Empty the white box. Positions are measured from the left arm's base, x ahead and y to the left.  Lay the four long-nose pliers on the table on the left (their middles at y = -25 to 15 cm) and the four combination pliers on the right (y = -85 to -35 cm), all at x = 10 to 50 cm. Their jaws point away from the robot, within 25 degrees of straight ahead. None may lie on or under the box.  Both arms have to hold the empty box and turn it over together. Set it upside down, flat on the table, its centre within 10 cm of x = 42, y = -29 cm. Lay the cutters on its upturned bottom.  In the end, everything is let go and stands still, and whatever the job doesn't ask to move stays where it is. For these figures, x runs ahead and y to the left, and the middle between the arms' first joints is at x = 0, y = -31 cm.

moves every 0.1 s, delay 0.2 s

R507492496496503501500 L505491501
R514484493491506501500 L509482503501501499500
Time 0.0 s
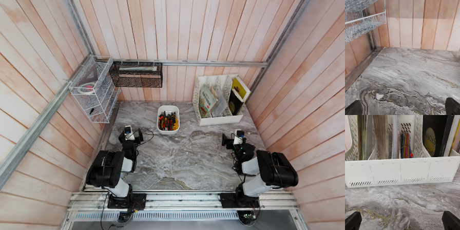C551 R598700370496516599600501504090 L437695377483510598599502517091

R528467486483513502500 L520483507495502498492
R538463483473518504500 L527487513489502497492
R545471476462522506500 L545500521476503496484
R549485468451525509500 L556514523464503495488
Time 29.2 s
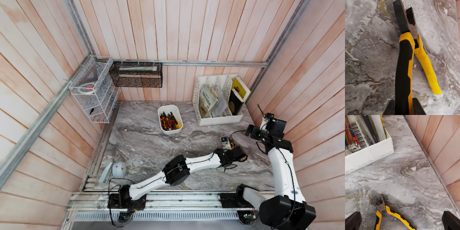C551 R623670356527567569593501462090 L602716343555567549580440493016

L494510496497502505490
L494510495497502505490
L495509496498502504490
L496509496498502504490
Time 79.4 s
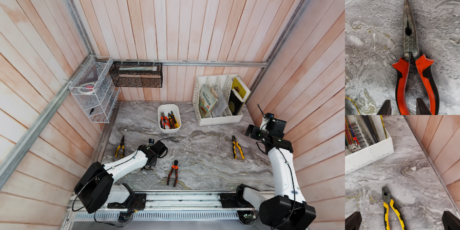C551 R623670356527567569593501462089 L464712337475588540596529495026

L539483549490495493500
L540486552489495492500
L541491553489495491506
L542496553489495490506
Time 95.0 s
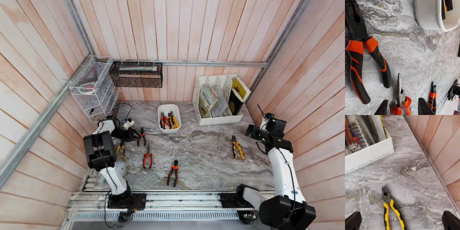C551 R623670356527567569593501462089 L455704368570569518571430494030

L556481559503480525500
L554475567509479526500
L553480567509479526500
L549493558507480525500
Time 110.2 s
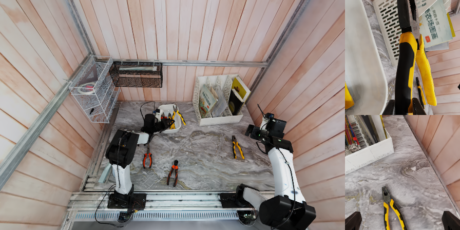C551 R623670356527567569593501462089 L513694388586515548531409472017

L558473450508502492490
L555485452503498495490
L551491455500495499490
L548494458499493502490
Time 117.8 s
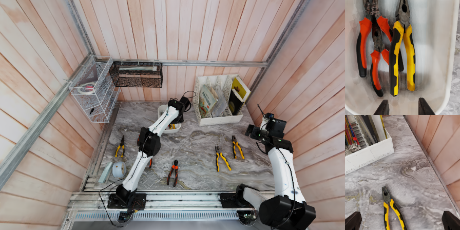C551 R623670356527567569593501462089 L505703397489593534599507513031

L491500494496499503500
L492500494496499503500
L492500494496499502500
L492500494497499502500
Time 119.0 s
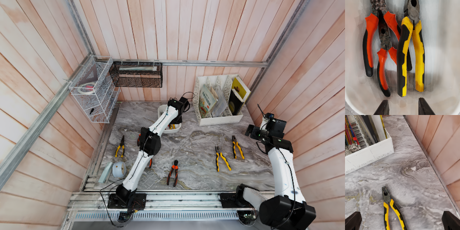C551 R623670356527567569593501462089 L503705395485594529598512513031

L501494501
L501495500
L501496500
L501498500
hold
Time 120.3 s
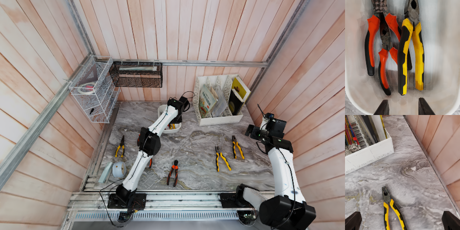C551 R623670356527567569593501462089 L503704395485594530598511513031

L499508505
L497511507
L496513509
L494517512
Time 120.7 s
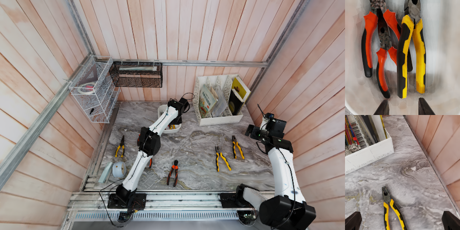C551 R623670356527567569593501462089 L502708395485594529598512513031

L494520514
L495520514
L496518513
L498515512
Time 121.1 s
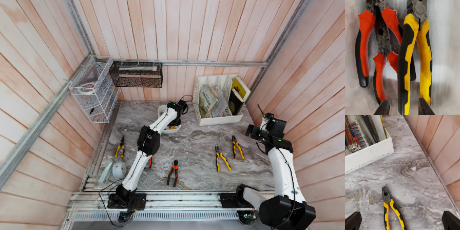C551 R623670356527567569593501462089 L500714397484594529598512514031

L498516510
L499513508
L499512507
L499511504
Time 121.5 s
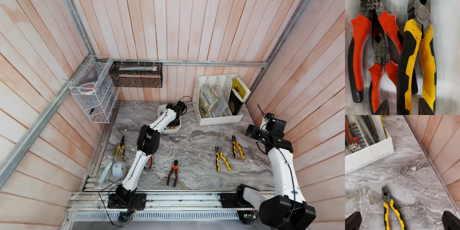C551 R623670356527567569593501462089 L500718400485594531598511514031

L498510503
L498510502
L497509501
L497509501
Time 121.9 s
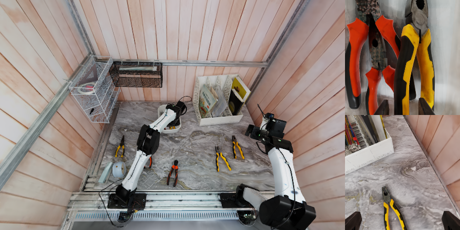C551 R623670356527567569593501462089 L500718401486594532598510514031

L498509501
L498509500
L499509500
L501509499
L501508499
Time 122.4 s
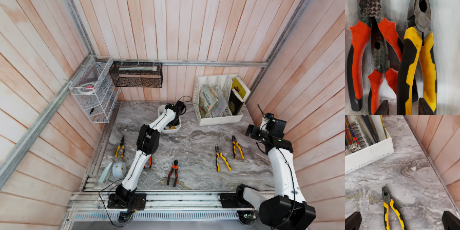C551 R623670356527567569593501462089 L499718401486594532598510514031

L501508499
L501506499
L501502500
hold
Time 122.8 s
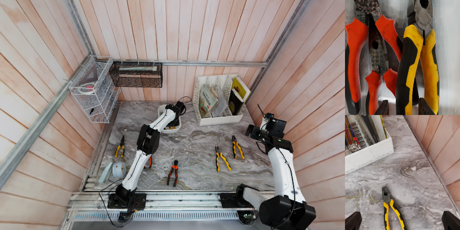C551 R623670356527567569593501462089 L499720401485594530598511513031

hold
hold
L500499500500500500469
L500499500500500500469
L501499500500500500486
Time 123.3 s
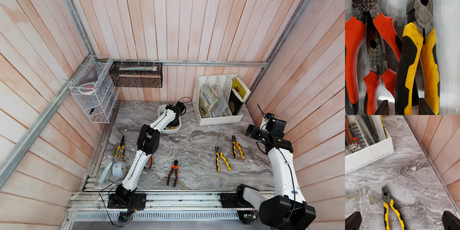C551 R623670356527567569593501462089 L499720401485594530598511514015

L501499501500500499486
L501499501500500499486
hold
hold
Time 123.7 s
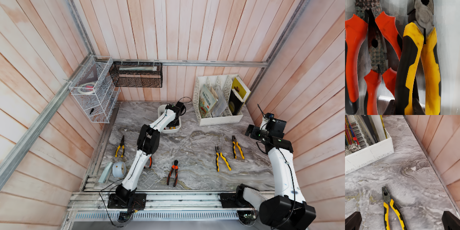C551 R623670356527567569593501462089 L499720401485594530598511513015

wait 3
L501484502504500496490
L501469503507501493490
L501458503509501488490
L500447503511500484490
L500437503512500480490
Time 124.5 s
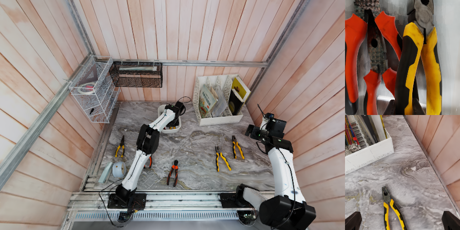C551 R623670356527567569593501462089 L499720400489595530599507513015

L500430507514500477490
L504424509514500475490
L508421508514501473490
L518420497513502474490
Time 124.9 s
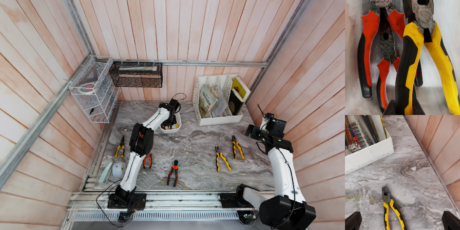C551 R623670356527567569593501462089 L496710398504595530598491515015

L525420485513503476490
L536432468512503481490
L545444457511503486490
L553458449510504489490
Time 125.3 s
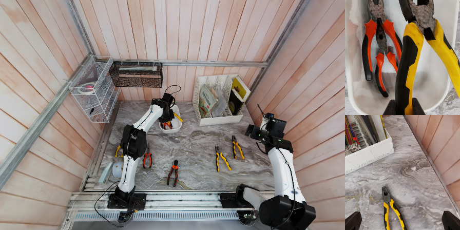C551 R623670356527567569593501462089 L499696395522591534595472515015

L556467449509504491490
L551474452509501492490
L546477456510499492490
L545484455511498492490
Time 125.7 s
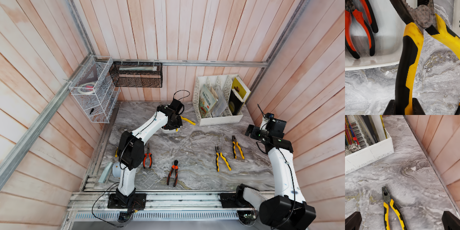C551 R623670356527567569593501462089 L516693374528591530595468507015

L547489453512497492490
L550495452512497492490
L552498453512497491490
L551498456513496490490
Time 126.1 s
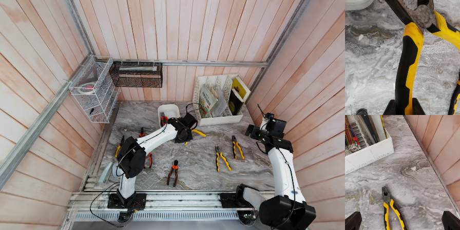C551 R623670356527567569593501462089 L529700352528592528595470503015

L550497458513496489490
L546500465513495489490
L542507471512495489490
L533516482510494491490
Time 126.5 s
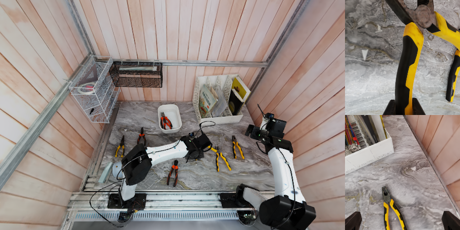C551 R623670356527567569593501462089 L544706332532590529595468497015

L526521489509494492490
L521518495509493493490
L519513499509494492490
L517507503509494492490
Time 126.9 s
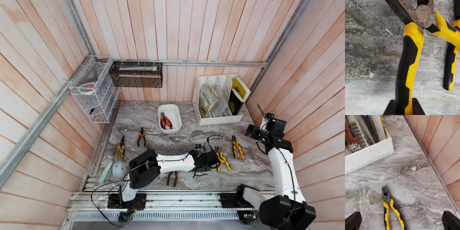C551 R623670356527567569593501462089 L551717322533589531594466496015

L513510500507497494490
L509509499506498496490
L505509497504499497490
L503507495503500498490
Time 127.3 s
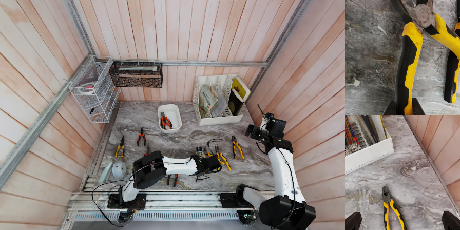C551 R623670356527567569593501462089 L555721324536586537592462499015

L501506494503501499490
L500504494503502500490
L499504493
L499503493
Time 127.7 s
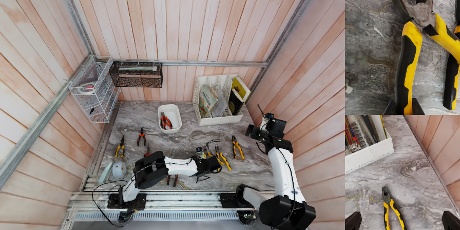C551 R623670356527567569593501462089 L556722324537584539592460500015

L499503493
L499502494
L500499497
L502496500
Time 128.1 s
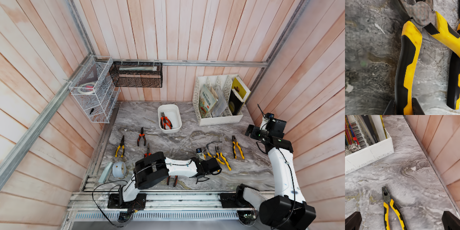C551 R623670356527567569593501462089 L555724322536585539592461499014

L501496502
L501496503
L501497503
L501496503
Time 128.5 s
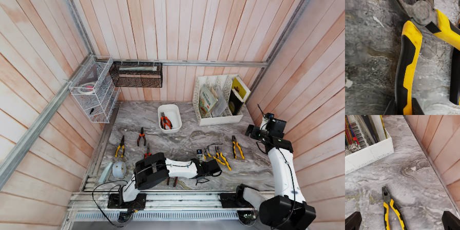C551 R623670356527567569593501462089 L555724322537584539592461497014

L501497503
L501497503
L501497503
L501497503
L501497502
L501497501
L501497501
L501497501
L501497501
L501497501
L501497501
L501497501
L501497501
L501497501
L494489499500499501490
L487482497500499504490
L478475494500499507490
L472469492500499509490
L464476488503499514490
L458484484505499519490
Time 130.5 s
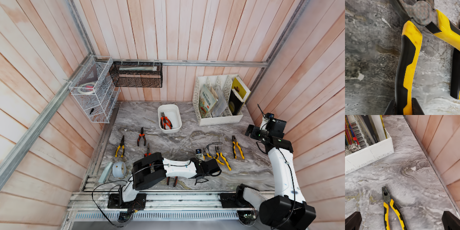C551 R623670356527567569593501462089 L551719320534586538594465498014

L454494482506499522490
L451500482506498524490
L457506490506497522490
L464510497505497520490
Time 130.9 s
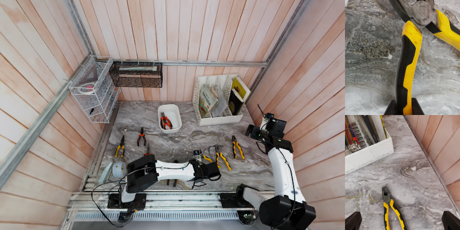C551 R623670356527567569593501462089 L542716314521589541598479495014

L477513506505497516490
L486516511504498515490
L497516517503498513490
L504512520503499511490
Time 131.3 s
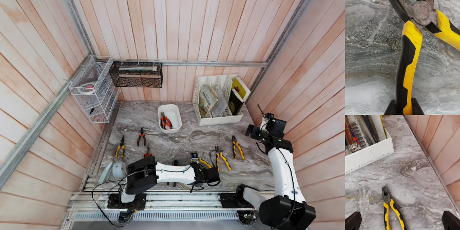C551 R623670356527567569593501462089 L536718313511589543599490495014

L508506524503499509490
L508506524503500510490
L508507521503500511490
L508508519502500512490
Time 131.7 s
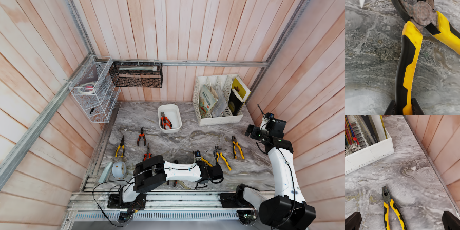C551 R623670356527567569593501462089 L543720318509589544600492497014

L508509516502500512490
L507509515502500512490
L506510513501500512490
L505510511501500512490
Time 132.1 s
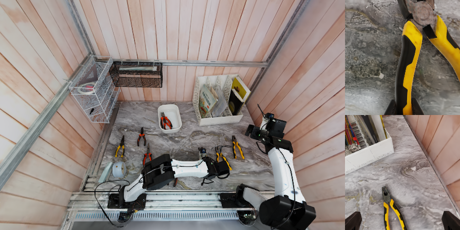C551 R623670356527567569593501462089 L551721323507589545600494497014

L503510510501500512490
L502510509501500512490
L494509507501500512490
L488509506501500511490
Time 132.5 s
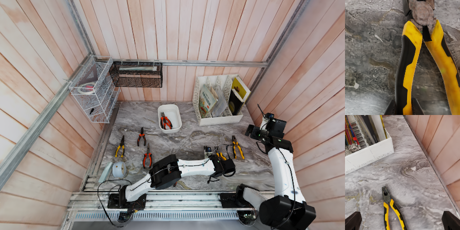C551 R623670356527567569593501462089 L558722325506589545600495497014

L483508504501500511490
L483507504502500510490
L485507504502500509490
L485507505502500509490
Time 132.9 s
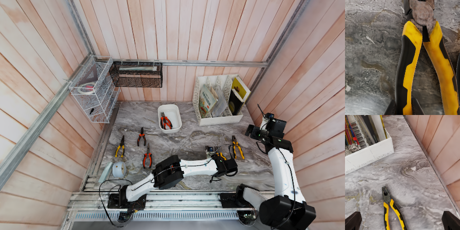C551 R623670356527567569593501462089 L559722325504590544600497496014

L486507504501499509490
L488507503501499507490
L490506503501499506490
L492504502500500504490
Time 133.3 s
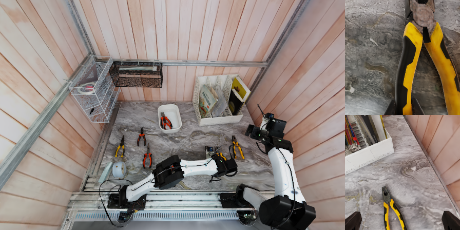C551 R623670356527567569593501462089 L557723326501589546600501496014

L494503501500500503490
L495503500
L496503500
L496503500
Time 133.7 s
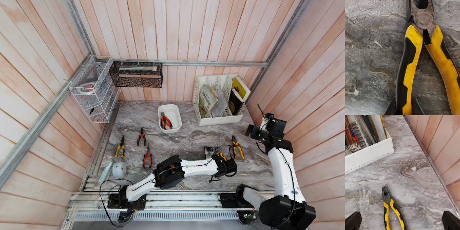C551 R623670356527567569593501462089 L556723326499588547600503496013

L496503500
L496503500
L496503500
L496503500
L496503500
L496503500
L496503500
L496503500
L496503500
L497503499
L497502499
L497502499
L497502499
L497502499499499501514
L497502499499499501513
L498501499499500501511
L510497495499501496500
L517478487500502492500
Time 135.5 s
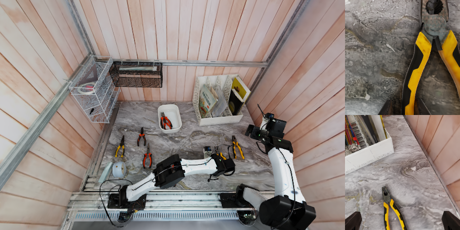C551 R623670356527567569593501462089 L551724329492588547600510498024

L519459483500502490500
L508441496500499488500
L498425510500496485500
L480428534500492484500
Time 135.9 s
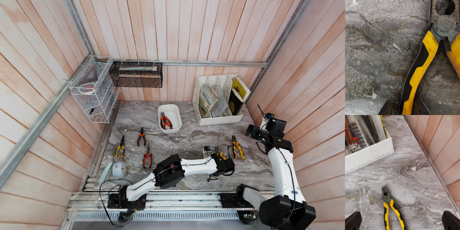C551 R623670356527567569593501462089 L552721327492588547599510497024

L467438554499489484500
L458458564497488487500
L461473564496490489500
L467477560496492489500
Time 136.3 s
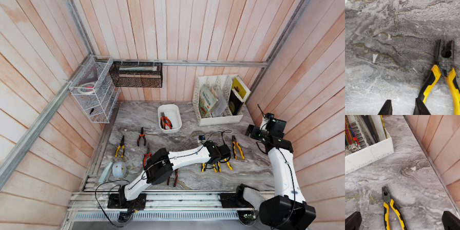C551 R623670356527567569593501462089 L539704343493588546599502512024

L471474558496494487500
L472465561498494485500
L473457565500494483500
L472465567501493483500
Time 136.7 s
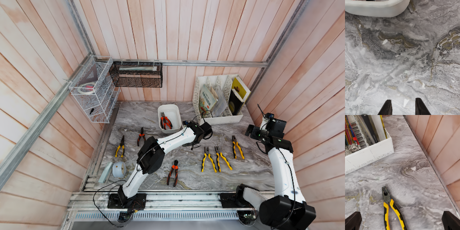C551 R623670356527567569593501462089 L522703365488591539596502527024

L470481565500493485500
L473504559497494488500
L477514554497495488500
L486512545499497488500
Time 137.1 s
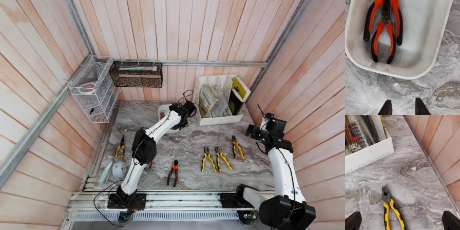C551 R623670356527567569593501462089 L506696388491592538591491542024

L492506539501498488500
L499499534503500489500
L502497532504502489500
L504496524504502491500
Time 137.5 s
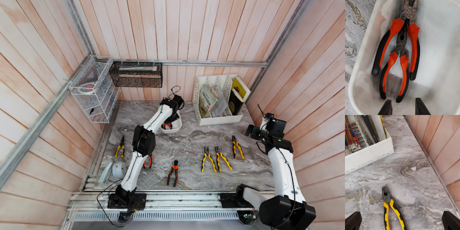C551 R623670356527567569593501462089 L497704401492594533586490550024

L506496519503503492500
L510492515504503492500
L513490512504503492500
L513489509504503493500
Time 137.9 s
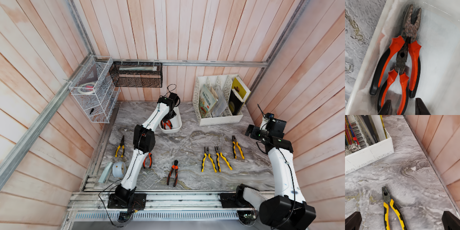C551 R623670356527567569593501462089 L494706406493594532585489551024

L514489509505503493500
L513489509505503493500
L513490508505503493500
L513490508505503493500
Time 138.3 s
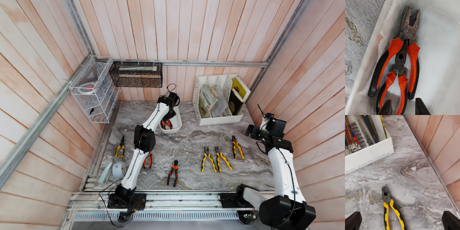C551 R623670356527567569593501462089 L494706406494595532585489551024

L512490508505503494500
L509488507505502495500
L506488505504501497500
L503489503503500498500
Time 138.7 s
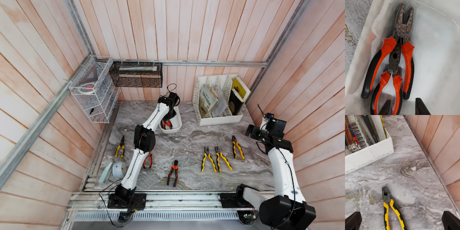C551 R623670356527567569593501462089 L496706407498594533586484549024

L501489501
L501490501
L501490501
L501491501
L501494501
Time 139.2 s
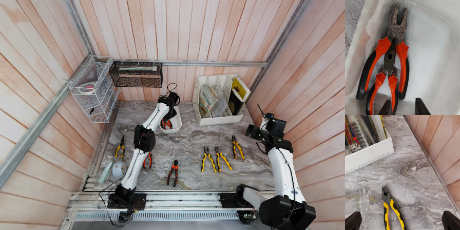C551 R623670356527567569593501462089 L497705408500594534586482549024

L500497500
hold
L499502498
L499502498
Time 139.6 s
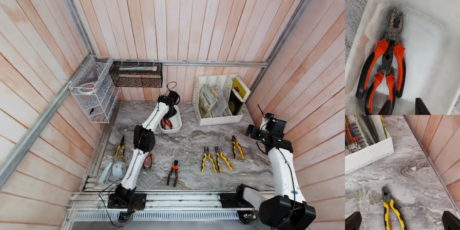C551 R623670356527567569593501462089 L497703409501593536585481548024

L499502499
L499503499
L499504499
L499504499
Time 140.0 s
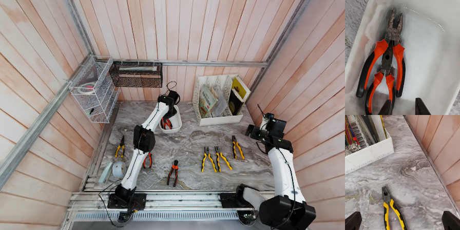C551 R623670356527567569593501462089 L497703408501593536585481548024

L499504499
L499504499
L499503499
L499506500
L499508502
L499512504
L499516506500498501500
L499523509
L498528511500497502500
L498536514500496502500
L497544515499496502500
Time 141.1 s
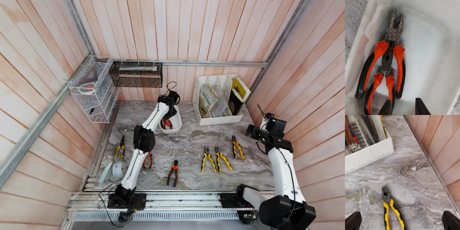C551 R623670356527567569593501462089 L497704409501593537585480549024

L497547515499497502500
L496545514499498502500
L495539513
L495534513
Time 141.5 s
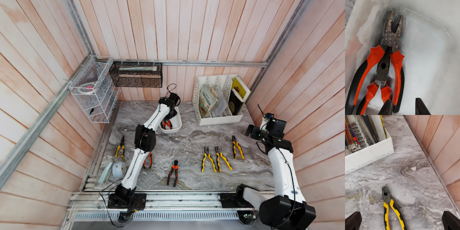C551 R623670356527567569593501462089 L498712412499593537584481551024

L495531511
L496530509
L496526506
L496522505
